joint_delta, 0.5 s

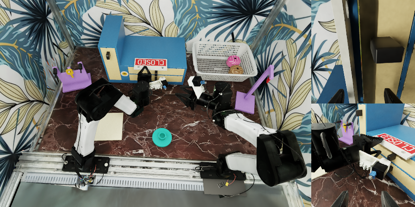R joints 16 69 27 28 -45 -11, 294 -98 191, 46 87 -18, 88 -47 0, 40. L joints -41 118 50 68 -42 91, 447 71 137, 100 2 -2, -2 2 -100, 48. Camera -173 6 848, 52 0 -86, 4 -100 2

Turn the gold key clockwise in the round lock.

R500500500500500500501 L468471459530465501501
